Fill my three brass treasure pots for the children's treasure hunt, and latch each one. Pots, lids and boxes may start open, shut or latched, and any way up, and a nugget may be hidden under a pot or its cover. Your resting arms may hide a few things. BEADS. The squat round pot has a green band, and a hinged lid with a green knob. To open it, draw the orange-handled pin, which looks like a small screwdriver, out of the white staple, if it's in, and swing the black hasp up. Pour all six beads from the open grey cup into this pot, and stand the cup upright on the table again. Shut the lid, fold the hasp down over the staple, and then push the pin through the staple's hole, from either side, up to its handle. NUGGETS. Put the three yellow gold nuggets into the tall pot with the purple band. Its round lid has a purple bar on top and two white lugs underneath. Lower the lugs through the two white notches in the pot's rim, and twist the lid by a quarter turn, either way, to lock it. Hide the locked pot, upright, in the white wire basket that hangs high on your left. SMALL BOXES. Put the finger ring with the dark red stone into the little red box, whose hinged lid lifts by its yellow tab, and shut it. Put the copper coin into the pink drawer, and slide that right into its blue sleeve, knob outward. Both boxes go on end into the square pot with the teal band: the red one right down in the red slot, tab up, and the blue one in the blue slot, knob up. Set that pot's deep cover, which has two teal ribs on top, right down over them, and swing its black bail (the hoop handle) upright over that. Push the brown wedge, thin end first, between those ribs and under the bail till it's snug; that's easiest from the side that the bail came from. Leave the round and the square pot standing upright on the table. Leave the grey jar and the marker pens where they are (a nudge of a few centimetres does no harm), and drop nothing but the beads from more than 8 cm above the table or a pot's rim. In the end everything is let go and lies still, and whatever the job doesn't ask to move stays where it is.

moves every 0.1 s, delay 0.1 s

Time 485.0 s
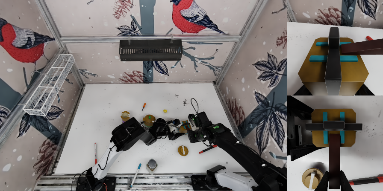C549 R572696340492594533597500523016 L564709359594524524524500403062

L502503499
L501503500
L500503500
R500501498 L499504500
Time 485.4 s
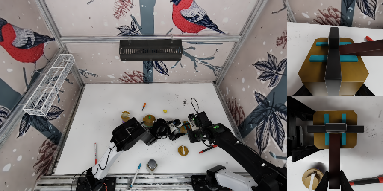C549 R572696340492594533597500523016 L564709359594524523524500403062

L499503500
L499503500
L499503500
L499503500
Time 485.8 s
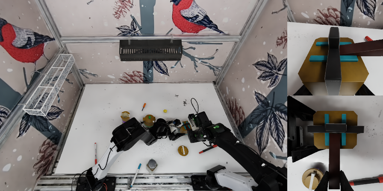C549 R572696340492594533597500523016 L564709359594524522523499403062

L499502501
L499502501
L499502501
L499502501
L499502501
L499502500
R500501503 L499502501
R499502508 L499502501
R497502513 L499502500
R496501519499499499490 L499502500
R496501521 L499502500
R496501521 L499502500
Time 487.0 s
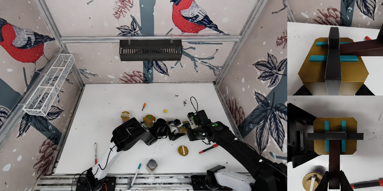C549 R572696344492594533597501522016 L564709359594524522523499403062

R496501518 L500502498
R497501517 L500502495
R497501516 L500502496
R497501516 L500502496
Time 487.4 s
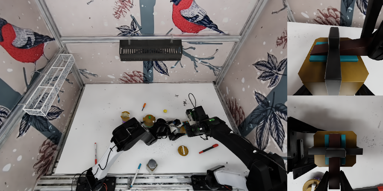C549 R570696349492594533597501523016 L564709359594524523524499403062

R498501512 L500502495
R498501509 L500502494
R499501507 L501502492501503501500
R499501507 L501502492501503501500
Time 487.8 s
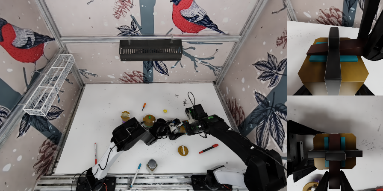C549 R570696350492594532597500523016 L564709360594524525526498403062

R499502507 L501502492501503501500
R499501507 L501502492501503501500
R499501507 L501502493501503501500
R499502506 L501502493501503501500
R499502506 L501502493501503501500
R499501506 L501502493501503501500
R499501507 L501502493501503501500
R499501506 L501502493501503502500
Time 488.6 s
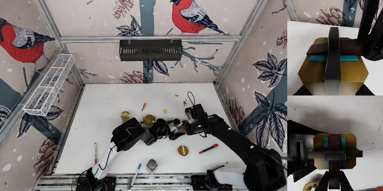C549 R570696350492595531597500524016 L564709360594524525526498403062

R499501507 L501502494
R499501507 L501502494
R499500507 L501502494
R499500507 L501502494
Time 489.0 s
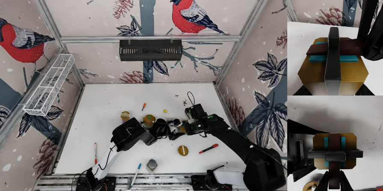C549 R570696350492595531597500524016 L564709360594524525526499403062

R499500507 L501502494
R499500507 L501502494
R499500507 L501502495
R499500507 L501501495
R499500507 L501502495
R499500507 L501502495
R499500507 L501502495
R499500504 L500502497
R500500502501501500490 L500502500
R500500502501501500525 L500502500499502500525
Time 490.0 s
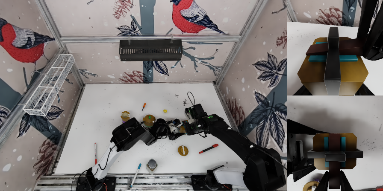C549 R570696350492595531597500524016 L564709359594524525526500403062

R500500502501501500525 L500502500499502500525
R500500502501501500519 L499500505497498499516
L494499518495492499500
L495498519494492498500
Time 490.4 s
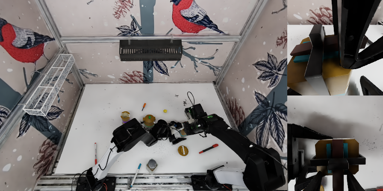C549 R570696350492595530597501524040 L565710354595525517516505401086

L495498519493491498500
L495498519493491498500
L495498518493492498500
L495498518494492498500
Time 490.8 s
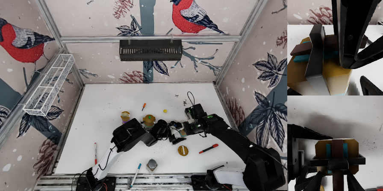C549 R570696350492595530597501523040 L565710354595525517517504401086

L496498517496493499500
L497498515498494499500
R502501498 L497498514500494499500
R502501497 L498498511501495500500
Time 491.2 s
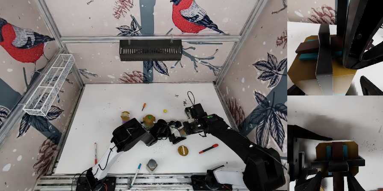C549 R569696351491594532597501523040 L565710355595525518519498402086

R502501497 L499499507502497500500
R502501497 L500499504
R502501497
R501501497
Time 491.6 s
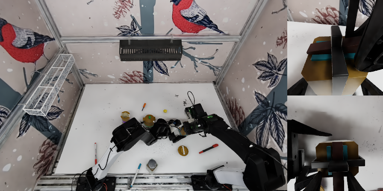C549 R569696351491594532597501523040 L565710358595525521522499403086

R501501497
R501501497
R501501497
R505485488498495499500 L485498494498501503500
R509469480496489498500 L469495489495501506500
